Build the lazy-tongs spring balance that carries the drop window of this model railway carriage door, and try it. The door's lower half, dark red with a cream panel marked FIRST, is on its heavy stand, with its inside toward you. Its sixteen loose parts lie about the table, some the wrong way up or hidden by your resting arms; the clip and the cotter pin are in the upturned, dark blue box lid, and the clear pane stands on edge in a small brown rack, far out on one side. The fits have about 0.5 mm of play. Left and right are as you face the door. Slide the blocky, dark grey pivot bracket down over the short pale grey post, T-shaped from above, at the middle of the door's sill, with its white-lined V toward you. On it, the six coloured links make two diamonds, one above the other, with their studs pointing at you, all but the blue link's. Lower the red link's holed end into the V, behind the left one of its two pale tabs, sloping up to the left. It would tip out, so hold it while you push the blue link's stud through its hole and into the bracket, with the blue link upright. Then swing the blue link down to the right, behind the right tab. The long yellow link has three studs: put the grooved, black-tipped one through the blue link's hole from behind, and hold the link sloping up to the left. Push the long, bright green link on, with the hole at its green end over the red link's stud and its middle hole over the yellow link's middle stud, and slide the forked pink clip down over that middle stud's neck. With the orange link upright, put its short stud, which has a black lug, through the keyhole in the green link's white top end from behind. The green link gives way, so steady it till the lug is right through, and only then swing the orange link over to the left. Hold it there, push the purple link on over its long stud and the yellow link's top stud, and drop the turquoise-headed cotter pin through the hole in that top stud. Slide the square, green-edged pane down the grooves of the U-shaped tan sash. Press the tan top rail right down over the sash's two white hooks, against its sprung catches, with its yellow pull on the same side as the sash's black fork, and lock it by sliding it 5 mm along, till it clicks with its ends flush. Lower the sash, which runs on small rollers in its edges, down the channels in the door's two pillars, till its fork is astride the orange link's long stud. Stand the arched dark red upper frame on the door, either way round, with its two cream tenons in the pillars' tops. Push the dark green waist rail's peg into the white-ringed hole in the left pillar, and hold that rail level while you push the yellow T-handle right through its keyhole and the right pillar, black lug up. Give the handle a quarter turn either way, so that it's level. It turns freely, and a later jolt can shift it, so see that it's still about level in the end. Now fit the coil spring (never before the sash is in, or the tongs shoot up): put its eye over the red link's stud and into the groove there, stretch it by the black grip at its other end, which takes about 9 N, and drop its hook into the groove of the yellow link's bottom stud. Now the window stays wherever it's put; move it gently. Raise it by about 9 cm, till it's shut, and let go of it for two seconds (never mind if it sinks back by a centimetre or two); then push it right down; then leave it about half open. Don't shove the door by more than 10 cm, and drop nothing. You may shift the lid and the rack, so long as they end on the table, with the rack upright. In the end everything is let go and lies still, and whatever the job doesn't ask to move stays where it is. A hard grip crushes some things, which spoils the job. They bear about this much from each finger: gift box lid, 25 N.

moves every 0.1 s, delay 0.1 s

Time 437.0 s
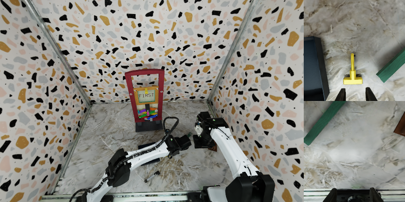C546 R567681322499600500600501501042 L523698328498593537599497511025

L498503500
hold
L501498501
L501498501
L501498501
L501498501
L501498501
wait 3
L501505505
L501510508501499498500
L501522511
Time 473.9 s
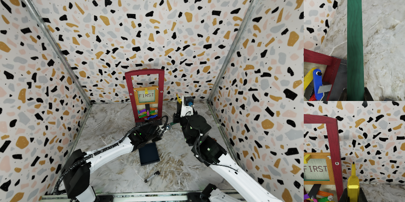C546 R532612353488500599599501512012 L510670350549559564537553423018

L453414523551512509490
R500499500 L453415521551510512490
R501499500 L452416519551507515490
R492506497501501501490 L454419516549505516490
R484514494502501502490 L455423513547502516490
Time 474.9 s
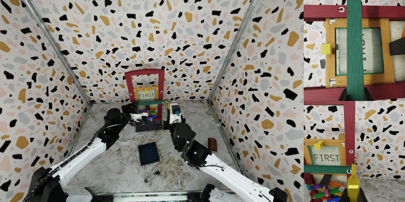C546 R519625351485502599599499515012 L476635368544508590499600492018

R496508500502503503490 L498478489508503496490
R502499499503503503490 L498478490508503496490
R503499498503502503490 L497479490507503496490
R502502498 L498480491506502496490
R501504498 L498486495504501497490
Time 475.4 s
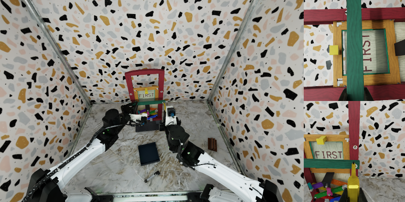C546 R517628351487501599599500513012 L476631367546503589499600497018

R501504498 L499495498
R500501498 L500503501
L500505501
L500504501
L500504501
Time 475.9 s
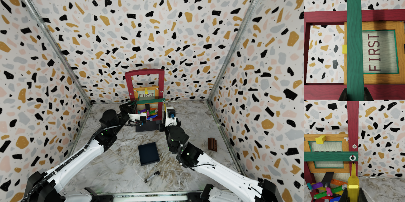C546 R517629351488500599599501512012 L476628365547499588502600501018

L500504501
L500504501
L500503501
L500503501
L500503501
L500503501
L500503501
L500503501
L500502501
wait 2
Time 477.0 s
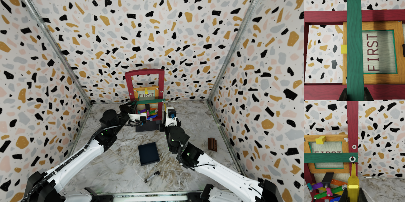C546 R517628351488500599599501512012 L476628365547500588502600500018

R501501503 L500501504
R501502506499501500490 L500502507
R501502510 L499503513
R499503514498500499490 L499502517
R499503513 L500495512
R497501515 L501488510504502498490
R495498514 L502483509506502497490
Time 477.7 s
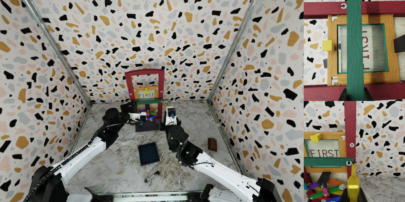C546 R518630353489501599599500511012 L474634370545505589499600495018

R496496514 L502482509506502497490
R496496514499499502490 L503484508505502497490
R496495513 L503483506505502497490
R496495514 L502481507505502497490
R496497512 L502481505505502498490
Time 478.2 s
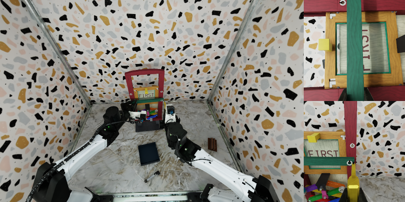C546 R517631356489502599599500511012 L474634373545504589500600495018

R496498511 L501483505505502498490
R497496511499499501490 L502484504505502498490
R497495510 L503486504505502498490
R498495508 L503486503505502498490
R497497506 L503484502505502498490
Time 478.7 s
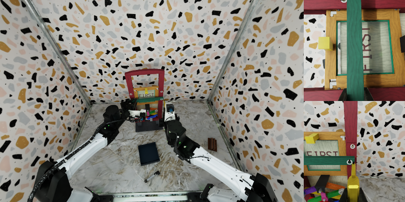C546 R517631359489503599599500511012 L474634375545504589500600495018

R498498506 L502483501505502498490
R498498506 L502483501505502498490
R498498506 L502483501505501498490
R498498505 L502485501505501498490
R499499503 L501491500503501499490
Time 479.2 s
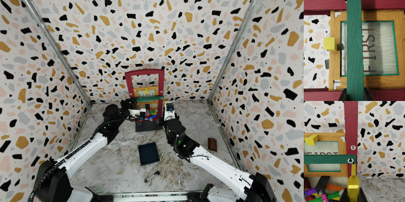C546 R517630360488503599599501512012 L474632375546501589501600498018

L501497500
hold
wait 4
L500500501
L500500502
L501500505
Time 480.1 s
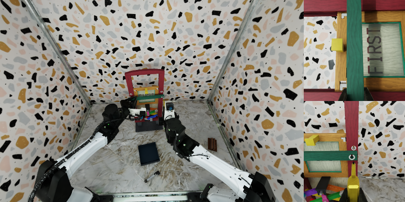C546 R516630360488504599599501512012 L475630375547499588502600500018

L501501507
L501501507499501500490
L501502506
L501502503
L502503502
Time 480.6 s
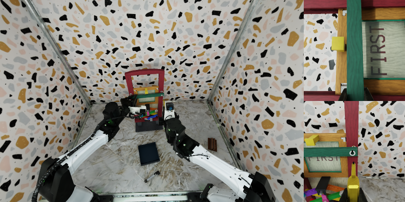C546 R516630360488504599599501512012 L475629378547498588502600501018

L502504501
L501503501
L501503501
L500503501
L500504501
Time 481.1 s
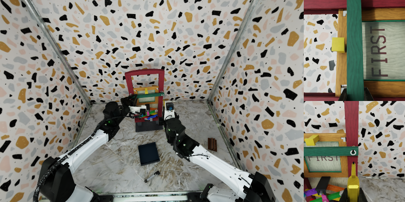C546 R516630360488504599599501512012 L475629378548498588503600501018

L500504501
L500503501
L500503501
L500502501
hold
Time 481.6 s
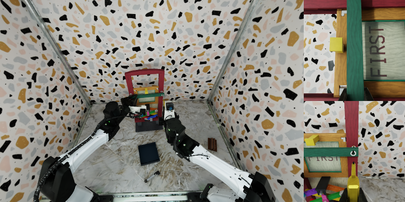C546 R516630360488504599599501512012 L475630379548499588502600500018

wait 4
L501500499
L503500499
L503500499
L502500499
L501500500
L500500501501499501490
L500500501
L500499502
L499498502
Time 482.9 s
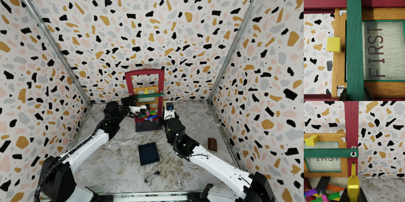C546 R516630360488504599599501512012 L475630379548500588502600499018

L499498502
L499499501
L499500502
L499500502
L499499503
L498499503
L498500504
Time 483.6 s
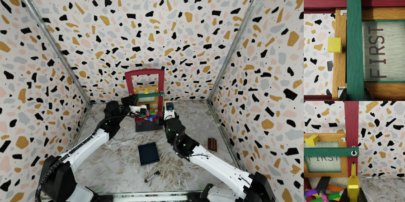C546 R516630360488504599599501512012 L475630380548499588502600499018

L499500505501500501490
L499500506
L499501507
L499500507
L499500508
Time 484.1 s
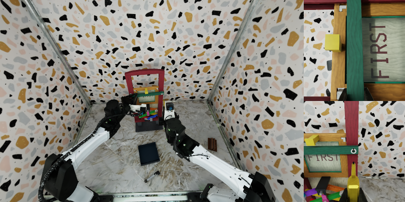C546 R516630360488504599599501512012 L475630382547499588502600500018

L499500508
L499500506
L499501504
L499501503
L499501502
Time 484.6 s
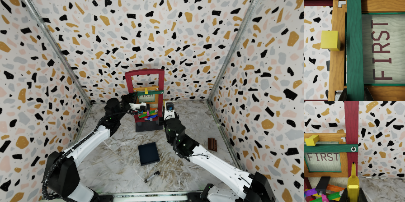C546 R516630360488504599599501512012 L475630384547499588502600500018

L499501502
L499501502
L499501503
L499501502
L500500500500500500490
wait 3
R499500504
R499499507
R498499514501501500490
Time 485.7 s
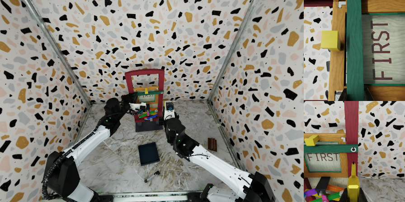C546 R516630361488504599599501512012 L475630384548499588502600500018

R497498516
R497498514
R497497512
R497496510
R497496510
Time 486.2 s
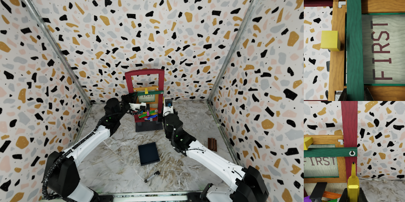C546 R516630366490504599600501510012 L475630384548499588502600500018

R497498509
R497499509
R497499507
R497499505
R498499504
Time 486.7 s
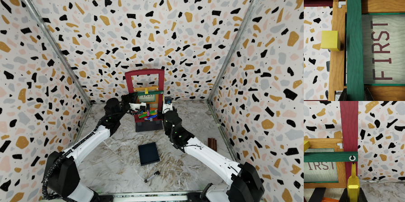C546 R515630370490503599599502510012 L475630384548499588502600500018

R498498503
R499498502
R498499501
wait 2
R499500502
R499500502
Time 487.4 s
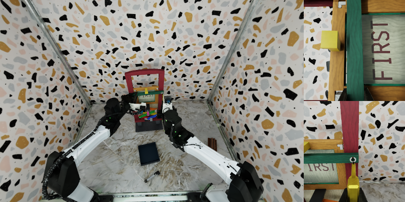C546 R515630371489503599599502510012 L475630384548499588502600500018

R499500504
R499499504
R499499504
R500499503
R500499502
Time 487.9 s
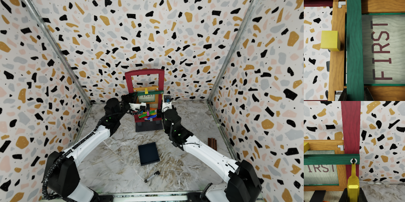C546 R515630372489503599599501511012 L475630384548499588502600500018

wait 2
R500501501
hold
R500500501
R500500501
hold
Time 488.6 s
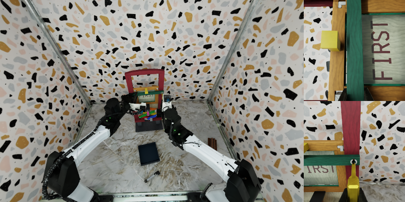C546 R515630373489503599599501511012 L475630384548499588502600500018

R500500501
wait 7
R500500501
hold
hold
hold
R500501501
hold
hold
hold
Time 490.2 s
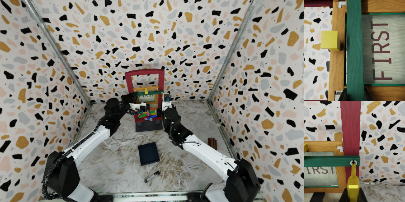C546 R515630373489503599599501511012 L475630384548499588502600500018

R500500501
hold
R500500502
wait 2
R500500501
R500500502
R500500502
R500500502
R500500502
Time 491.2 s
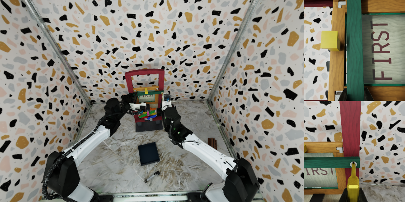C546 R515630374489503599599501511012 L475630384548499588502600500018

R500500502
R500500502
R500500502
R500500502
R500500502
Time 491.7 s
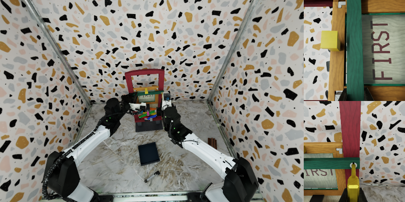C546 R515630375489503599599501511012 L475630384548499588502600500018

R500500502
R500500501
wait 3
R500501500
hold
hold
R500501501
R500502501
R500502501
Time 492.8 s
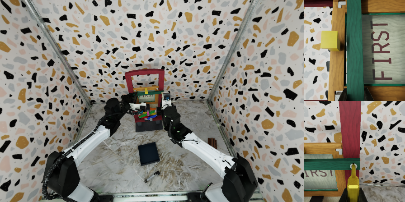C546 R515630376489503599599501511012 L475630384548499588502600500018

R500502501
R500503502
R500503502
R499503502
R499502501
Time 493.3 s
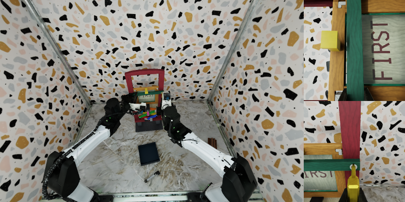C546 R514630376489502599599502511012 L475630384548499588502600500018

R500502502
R500502502
R500502502
R499502502
R500502502
R500502502
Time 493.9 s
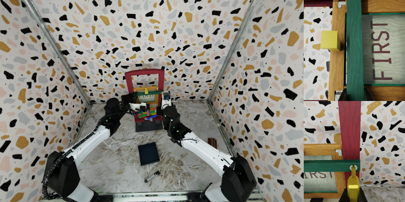C546 R514630377489502599599502511012 L475630384548499588502600500018

R500502503
R499502504
R499501504
R499501505
R499501505
R499500504
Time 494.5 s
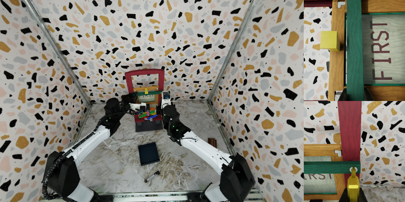C546 R514630378489502599599502511012 L475630384548499588502600500018

R500500504
R500500505
R499500505
R499500506
R499500506
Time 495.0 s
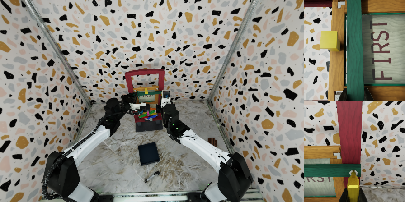C546 R514630380489503599599502511012 L475630384548499588502600500018

R499500506
R499500506
R499500505
R500500504
R499500503
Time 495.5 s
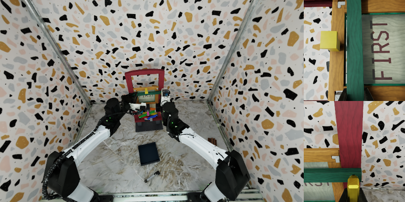C546 R514630383489503599599502511012 L475630384548499588502600500018

R499500504
R499500504
R499500504
R500500500
hold
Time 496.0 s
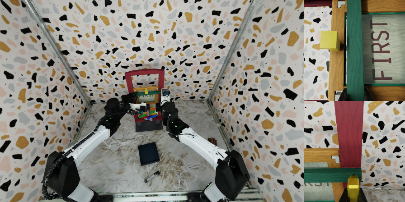C546 R514630383489503599599501511012 L475630384548499588502600500018

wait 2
L500500500500500499514
L500500500500500499513
L500500500500500500510
L500503500
L499503500
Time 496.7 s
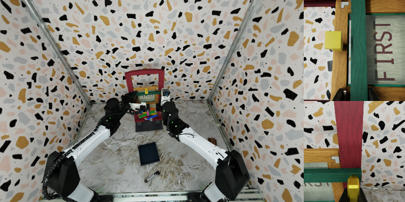C546 R514630383489503599599501511012 L475629384548498588503600501030

L499503500
L499503500
L499503500
L501503498
R500500500 L503503496499501501500
R500500501 L503503496
R500500502501500500490 L503503496
R500500502 L502503496
R500500503502500500490 L502503496
R500501503 L502503496
R500501503 L502503497
R500501503 L501503497
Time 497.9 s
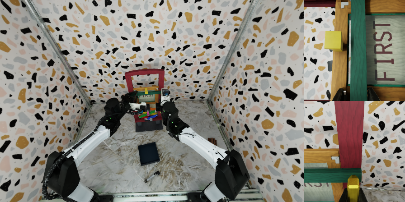C546 R514630383489503599599501511012 L475629384548498588503600501030

R500500503 L500501497
R500500503 L500498498
R500501503 L500495498
R500501503 L500494498
R500501503 L499494498
R500501503 L500495498
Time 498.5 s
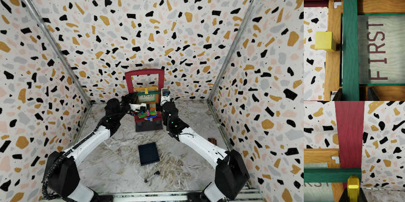C546 R514630383489503599599501511012 L475631384548500588502600499030

R500501503 L500496499
R500500503
R500501503
R500500503
R500501502503500498490
R499501502503500495490
R499501502504500490490
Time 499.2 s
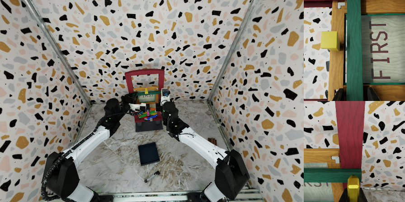C546 R514630383489502599599499511012 L474630383548500588502600499030

R499501502504500487490
R499501502504500486490
R499501502504500486490
R499500502504500488490
R499500502503500490490
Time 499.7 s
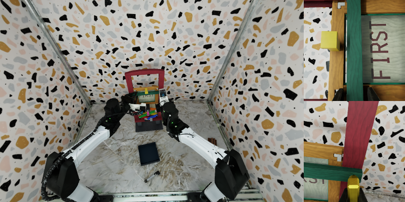C546 R514630383489502599598484511012 L474630383548500588502600499030

R499500502503500494490
R499501502502500497490
R499501502
R499501502
R499501502
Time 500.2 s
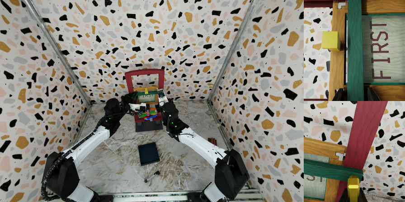C546 R514630383489501599597477511012 L474630383548499588502600500030

R499501502
R499501502
R499501502
R499501502 L497501498
R499501502 L494500495
R499501501502499495490 L489501487
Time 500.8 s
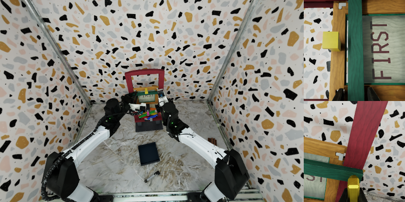C546 R514630383490501599597476510012 L475630383548499588502600500030

R499501501503500490490 L486501478
R499500500503500481490 L480498468
R499500500503500474490 L476496463
R499500500503500469490 L475497466
R499500500503500466490 L477500471
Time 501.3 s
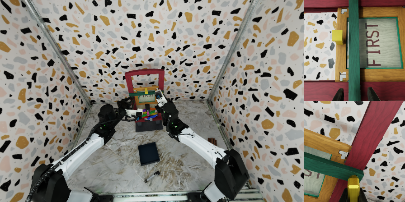C546 R514630383490501599591459509012 L470630372549499587502600500030

R499500500503500465490 L485504484
R499500500503500464490 L492508493
R499500500502500464490 L496509500497499501500
R500500501502500463490 L496509501497498501500
R500500501502500463490 L496509501497498501500
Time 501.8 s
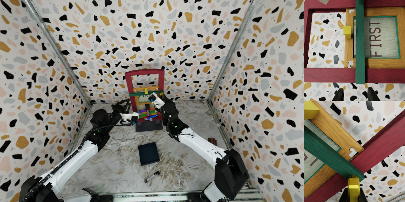C546 R515630383491501600567426507012 L466628366549497587503600502030

R500500501502500463490 L496509501497498501500
R500500501502500463490 L497508501497498501500
R500499501502500463490 L497506501
R500500501502500465490 L497504501
R500500501502500467490 L497502501
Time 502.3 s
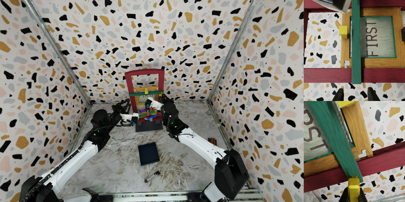C546 R515629383492500600529404503012 L466630366549499587502600500030

R500500501501500474490 L498501500
R500500501501500481490
R500500501500500488490
R500500501499499493490
R500500501499499496490
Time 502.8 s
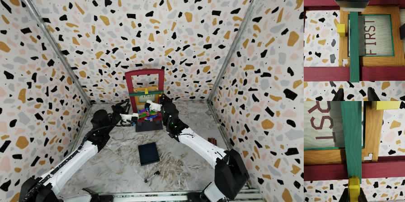C546 R515629383492500600504400500012 L465630366548500588502600499030

hold
hold
hold
R500501501499499499515
R500501501499499499515
